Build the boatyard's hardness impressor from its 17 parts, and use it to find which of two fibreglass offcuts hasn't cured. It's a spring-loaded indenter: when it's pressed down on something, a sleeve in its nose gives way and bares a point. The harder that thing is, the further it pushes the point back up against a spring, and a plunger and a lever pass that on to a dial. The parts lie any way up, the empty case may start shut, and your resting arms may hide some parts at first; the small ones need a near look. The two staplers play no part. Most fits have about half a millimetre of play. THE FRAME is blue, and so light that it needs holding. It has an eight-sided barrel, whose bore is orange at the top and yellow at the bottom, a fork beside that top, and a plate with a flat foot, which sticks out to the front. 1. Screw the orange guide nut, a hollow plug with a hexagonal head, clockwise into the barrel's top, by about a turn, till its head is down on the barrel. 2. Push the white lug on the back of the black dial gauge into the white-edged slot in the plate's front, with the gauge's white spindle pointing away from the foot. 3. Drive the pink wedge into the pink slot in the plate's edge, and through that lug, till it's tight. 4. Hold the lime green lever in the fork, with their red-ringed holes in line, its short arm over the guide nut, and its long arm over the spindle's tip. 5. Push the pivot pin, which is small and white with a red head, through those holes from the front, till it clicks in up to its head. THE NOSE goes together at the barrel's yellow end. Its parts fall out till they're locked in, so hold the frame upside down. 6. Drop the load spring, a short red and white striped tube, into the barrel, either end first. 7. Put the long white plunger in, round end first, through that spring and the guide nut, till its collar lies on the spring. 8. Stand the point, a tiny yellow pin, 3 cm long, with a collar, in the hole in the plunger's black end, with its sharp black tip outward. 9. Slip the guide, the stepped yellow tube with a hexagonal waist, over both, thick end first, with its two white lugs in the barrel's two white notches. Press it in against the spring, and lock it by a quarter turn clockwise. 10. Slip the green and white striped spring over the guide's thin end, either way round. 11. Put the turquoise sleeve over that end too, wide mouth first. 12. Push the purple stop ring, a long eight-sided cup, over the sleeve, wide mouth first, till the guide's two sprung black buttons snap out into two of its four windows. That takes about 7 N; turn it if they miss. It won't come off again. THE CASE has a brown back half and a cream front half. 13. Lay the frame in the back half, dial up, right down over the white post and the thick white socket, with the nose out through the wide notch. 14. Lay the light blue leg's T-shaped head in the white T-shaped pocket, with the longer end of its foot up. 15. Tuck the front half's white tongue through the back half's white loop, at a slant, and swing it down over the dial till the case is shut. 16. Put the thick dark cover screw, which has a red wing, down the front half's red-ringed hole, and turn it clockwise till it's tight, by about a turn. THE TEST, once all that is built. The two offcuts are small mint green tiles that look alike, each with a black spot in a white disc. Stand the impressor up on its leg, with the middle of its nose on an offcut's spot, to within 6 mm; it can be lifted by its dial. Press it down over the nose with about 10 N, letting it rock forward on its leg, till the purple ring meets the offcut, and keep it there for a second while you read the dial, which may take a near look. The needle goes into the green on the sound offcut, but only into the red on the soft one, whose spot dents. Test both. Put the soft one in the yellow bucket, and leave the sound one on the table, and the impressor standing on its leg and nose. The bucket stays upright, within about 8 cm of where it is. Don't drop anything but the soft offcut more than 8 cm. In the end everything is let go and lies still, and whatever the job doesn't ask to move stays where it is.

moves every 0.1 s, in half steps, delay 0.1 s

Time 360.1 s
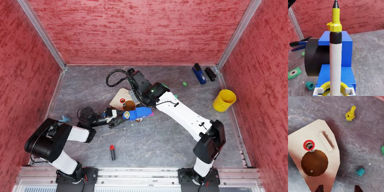C560 R495677361477576561588489547029 L483695334598503521520522405036

R471538581505506524500
R473546580503504518500
R473542580504502515500
R471532579508498514500
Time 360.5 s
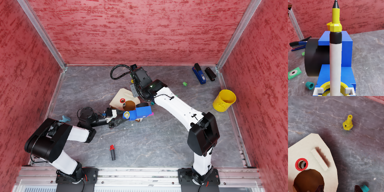C560 R494685373475575561590496543029 L483695334598503521520522405036

R469526582510498512500
R473524580510496512500
R474528578509496510500
R482538574509494508500
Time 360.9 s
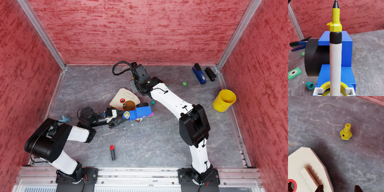C560 R492694385473574562591499541029 L483695334598503521520522405036

R484542573508494506500
R484540567508494506500
R484522552508496506500
R483514542508496506500
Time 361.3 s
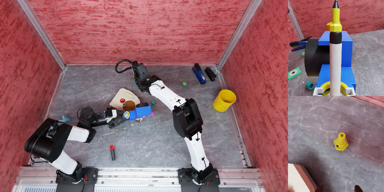C560 R491704396473574562591499541029 L483695334598503521520522405036

R481508537510496505500
R481508537510496505500
R485514534507496504500
R487514529505496503500
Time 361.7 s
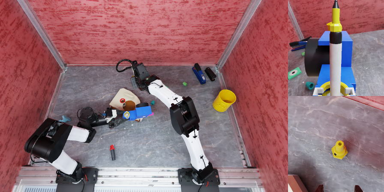C560 R490707400472573563591499542029 L483695334598503521520522405036

R488510524505496503500
R488504522505496503500
R487504520505496505500
R487506520505496503500
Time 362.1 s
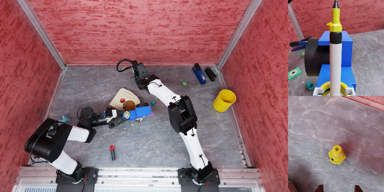C560 R490710403472573563591499542029 L483695334598503521520522405036

R491508519505498503500
R492504517505498503500
R493500510505498503500
R493494510505498503500
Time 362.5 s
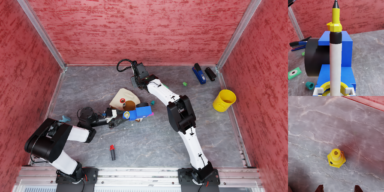C560 R490712405472573563591499542029 L483695334598503521520522405036

R490494509505498503500
R490494509505498503500
R490496507505496503500
R491500507
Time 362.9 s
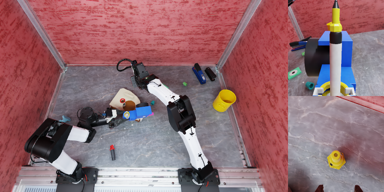C560 R489711405471572563591499542029 L483695334598503521520522405036

R495500504
hold
hold
hold
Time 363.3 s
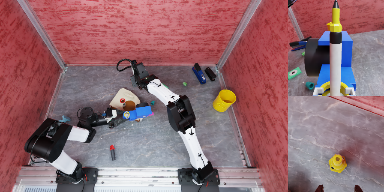C560 R488711406470570564590499543029 L483695334598503521520522405036

hold
R501504498
R501504498
R501504498
R501504498
R501504498
R501504498
R501504498
R501504498
R501504498
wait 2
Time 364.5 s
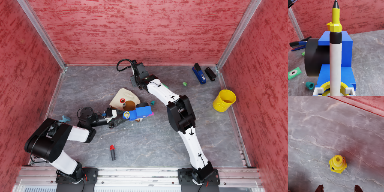C560 R488711406470570564590499543029 L483695334598503521520522405036

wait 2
R495512512
R490524524
R487526529
R487522529
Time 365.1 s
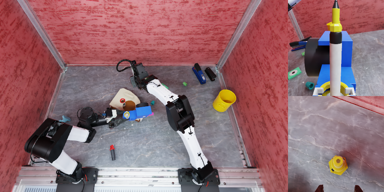C560 R488714407470571564590499543029 L483695334598503521520522405036

R490512524501498502500
R492500523
R491496521
R494496516
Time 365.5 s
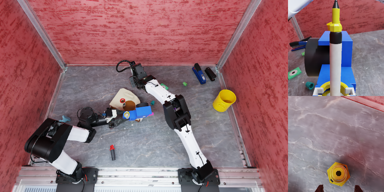C560 R486718411470571563590500544029 L483695334598503521520522405036

R494500514
R493504512
R494506516
R496502514
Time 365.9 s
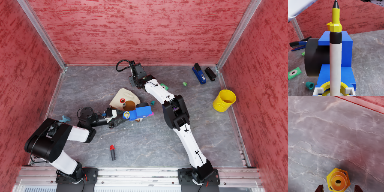C560 R485719412469571564590500544029 L483695334598503521520522405036

R498498509
R499494504
R499490504
R499490504
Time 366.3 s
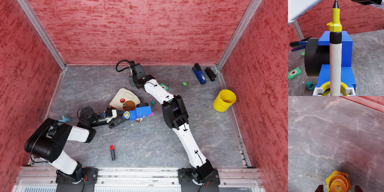C560 R485721413469571563590500544029 L483695334598503521520522405036

R500490506
R499490504
R499494504
hold
hold
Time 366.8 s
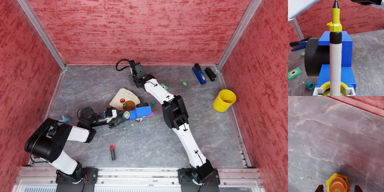C560 R485719414469570564590500544029 L483695334598503521520522405036

hold
hold
hold
R500498500500500500471
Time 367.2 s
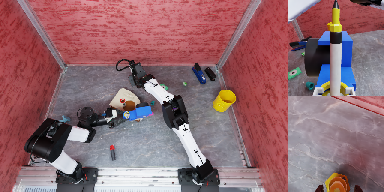C560 R485720414469571563590500544029 L483695334598503521520522405036

R500498500500500500471
R500498500500500500489
R500498500502500499488
R500498500502500499488
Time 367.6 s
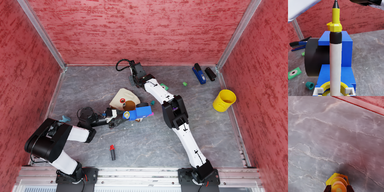C560 R485720414469571563590500544013 L483695334598503521520522405036

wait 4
R500484500
R502470499
R500446479499490496490
R498422463498482492490
R496416457498480492490
R499402440500474492490
R501390429502468493490
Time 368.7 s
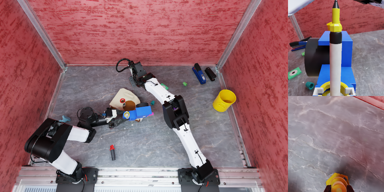C560 R486718410469574559587497550013 L483695334598503521520522405036

R504398426504466493490
R503402422505464495490
R505416415504462493490
R507430415502462493490
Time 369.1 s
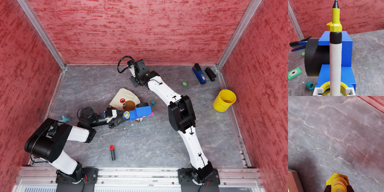C560 R488708401464576554578493562013 L483695334598503521520522405036

R507432409502460493490 L515500479500508500490
R507428407503460495490 L530500460500516500490
R506430405503460495490 L541500447500520500490
R504426403503460497490 L548500434500524500490
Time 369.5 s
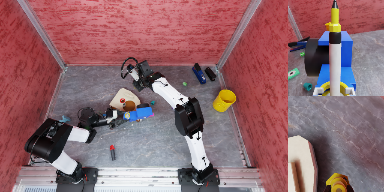C560 R491702389459578547566490575013 L485696332598503518517522404036

R502428399503458497490 L548498434500526500490
R502436399503458495490 L543498440500524500490
R502436398503458495490 L543498440500524500490
R503436395501456496490 L543500438500524500490
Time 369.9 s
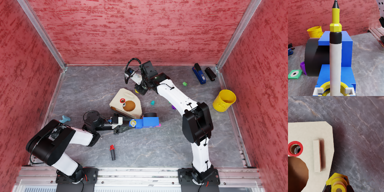C560 R492695378453579540551487585013 L492695322600503505505522403036

R504440399501458496490 L539500441500522500490
R507440394499458498490 L538500443500522500490
R510442391499458498490 L537500446500520500490
R510444391499458498490 L535500448500520500490
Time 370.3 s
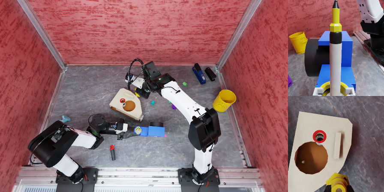C560 R493688366449579533535484592013 L499695313600503493492522403036

R510444391499458498490 L530500458500516500490
R513446386500456500490 L525500470500512500490
R515450385498458499490 L521500479498510501490
R518450382498458501490 L516500489498506501490
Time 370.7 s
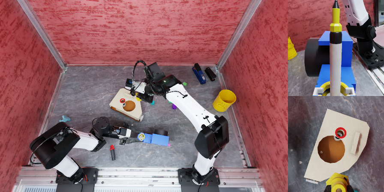C560 R495681354445580525517482597013 L503695305599503484484522404036

R518450382498458501490 L512500497
R520452382496458501490 L509500502
R518452380497458503490 L509500502
R517454379497456503490 L509500502
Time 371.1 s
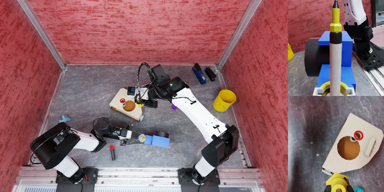C560 R498674342441579516499480598013 L503695304598503482482522404036

R519454378497458503490 L509502502
R519452378497458505490 L505504503
R521452377495458505490 L502506501
R520452380495458505490 L500506500
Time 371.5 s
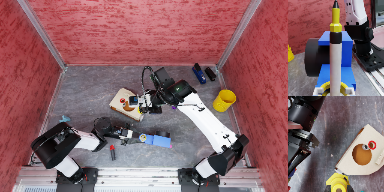C560 R499668329438578507481477596013 L504695305598503482482523404036

R522450379495458505490 L500504500
R524446381496458507490
R526440380498460509490
R529440384499462511490
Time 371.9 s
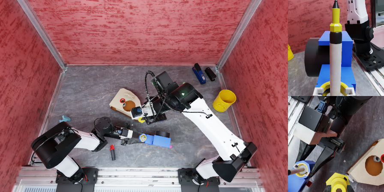C560 R501663315437577495464476590013 L504695305598503482482522404036

R529446392497464511490
R529454404496470509490
R524462418494474508490
R520468430493480506490
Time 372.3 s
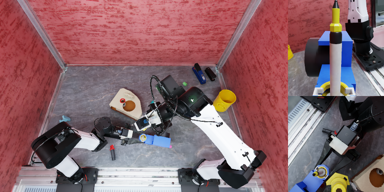C560 R504657304435575488452472583013 L504695305598503482482521404036

R520476438493482506490
R518482441495484505490
R520486445495486505490
R515494452493488504490
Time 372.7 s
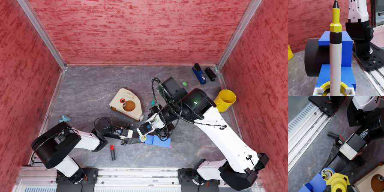C560 R505655300434574484448470580013 L504695305598503482482521404036

R514504463492492502490
R510510470490494501490
R509510474492496500490
R507502475493496504490
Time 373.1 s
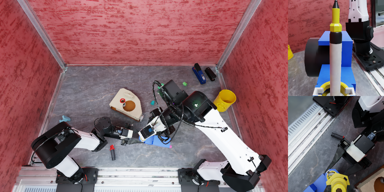C560 R506657298435574482446471579013 L504695305598503482482521404036

R507494475495496504490
R509490474495496505490
R509486474495496505490
R509488474495496504490
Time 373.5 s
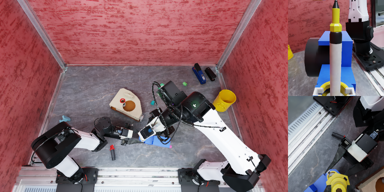C560 R506658298435574482445472579013 L504695305598503482482521404036

R509488473495496504490
R508492477494498502490
R507496481494498500490
R505500488494498500490
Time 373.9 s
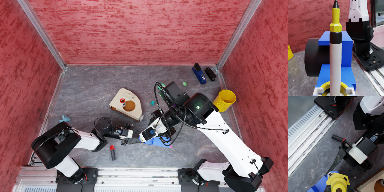C560 R507657296434572481445470578013 L504695305598503482482521404036

R502504493
R499504498
hold
hold
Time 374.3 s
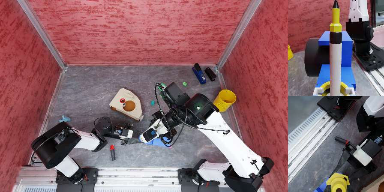C560 R507657295434572479445472579013 L504695305598503482482521404036

hold
R498504501
R500506500
R499512502
R497512505
R495512505
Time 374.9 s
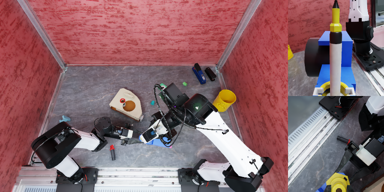C560 R507659295435573478444475579013 L504695305598503482482521404036

R496510507
R496502507
R496502507505500505490
R496504507
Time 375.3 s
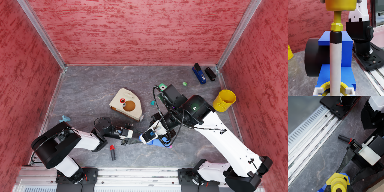C560 R507661295436573477444475579013 L504695305598503482482521404036

R496504507
R496502507
R498498507
R498496507
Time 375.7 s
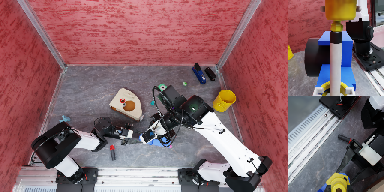C560 R507663295436573477444475579013 L504695305598503482482521404036

R497494505
R497494505
R499494504
R499494504
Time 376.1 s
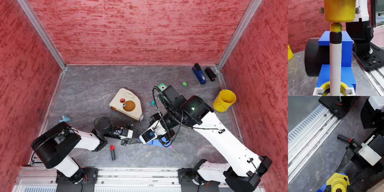C560 R507663296435573478444474579013 L504695305598503482482521404036

R499496502
hold
hold
hold
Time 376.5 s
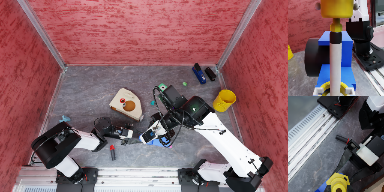C560 R506662296434572479444473578013 L504695305598503482482521404036

hold
R501502502
R499506502499500498490
R499508504499498496490
R497512505
R497514505496498495490
R498518507496500493490
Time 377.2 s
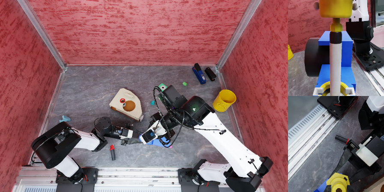C560 R506662296434572479444472578013 L504695305598503482482521404036

R496520507496500493490
R498520507496500493490
R498518507496500493490
R498518507496500493490
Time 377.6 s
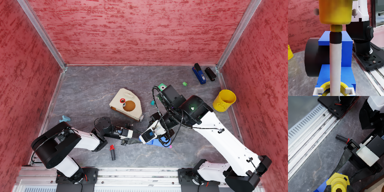C560 R506663296435573478443473578013 L504695305598503482482521404036

R499516504496500495490
R499514504496500495490
R499512504
R499510504
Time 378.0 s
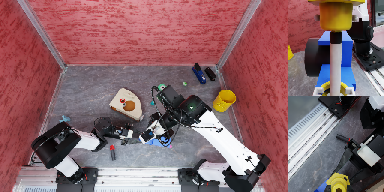C560 R506664296435573477443473578013 L504695305598503482482521404036

R501510504
R501506502
R502504499
hold
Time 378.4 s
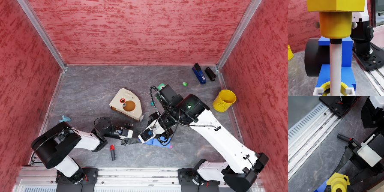C560 R505665297436573476442475578013 L504695305598503482482521404036

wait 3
R502506501501502504490
R505510503502502508490
R502512506505502509490
R499504504505500509490
R497504503505500509490
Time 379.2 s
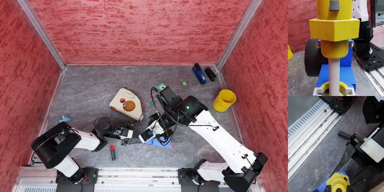C560 R506669298436574477443476579014 L504695304598503482481521404036

R495510505504500507490
R495514505504500507490
R495510505504500507490
R497504505504500507490
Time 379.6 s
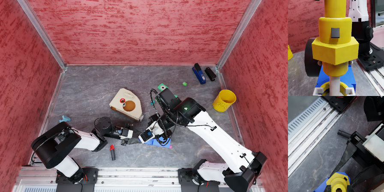C560 R505673299436573477443476579014 L504695304598503482481521404036

R499500502504500507490
R499500502504500507490
R497502503504500507490
R499502502504500507490
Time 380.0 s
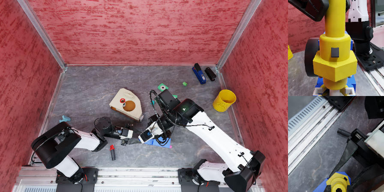C560 R505675299436573477443476579014 L504695304598503482481521404036

R499502502504500507490
R499496502502500508490
R500492500504500507490
R498492501504500505490
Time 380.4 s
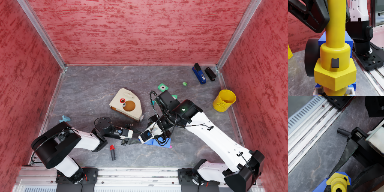C560 R505677300436573477444475579014 L504696305598504482481521404036

R498492501504498505490
R498490501504498505490
R498490501504498505490
R498492501
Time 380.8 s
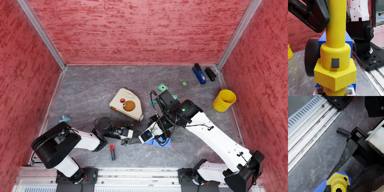C560 R505677300435573477444475579014 L504696305598504482482521404036

R498492501
R498492499
R499494498
R499494498
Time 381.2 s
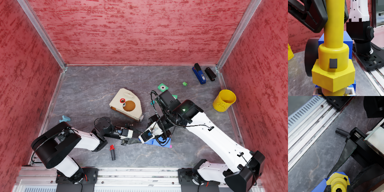C560 R505676300435572478444473578014 L504695305598503482482522404036

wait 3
R501504502
R499506502
R499510502499500498490
R499512502
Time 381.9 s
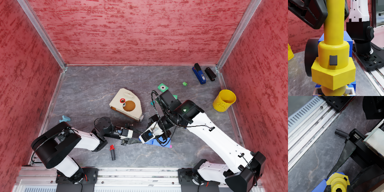C560 R505676300434572478444472578014 L504695305598503482482522404036

R497514505499498496490
R497514505
R497514505
R497512505
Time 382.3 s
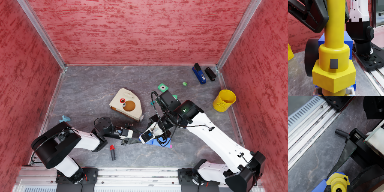C560 R505677300434572478443472577014 L504695305598503482482522404036

R497512505
R497512505
R497512505
R497510505
